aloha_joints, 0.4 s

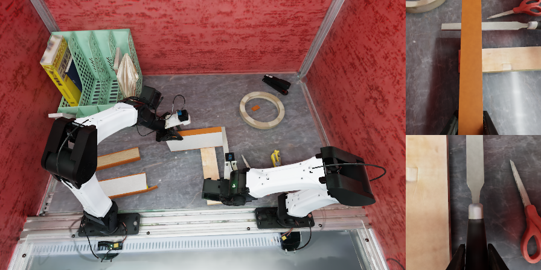R joints 80 79 38 -48 31 77, 123 -124 58, 52 -8 -85, 2 -99 10, 22. L joints -23 99 66 -35 39 57, 301 60 113, 0 -68 -73, -100 -2 1, 22. Camera -164 -1 848, 53 -3 -85, -4 -100 1
[-0.398, 1.734, 1.150, -0.619, 0.680, 1.003, 0.24, 1.403, 1.374, 0.663, -0.832, 0.542, 1.348, 0.24]

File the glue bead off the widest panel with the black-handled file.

[-0.397, 1.734, 1.150, -0.619, 0.680, 1.004, 0.00, 1.369, 1.413, 0.707, -0.845, 0.526, 1.324, 0.00]
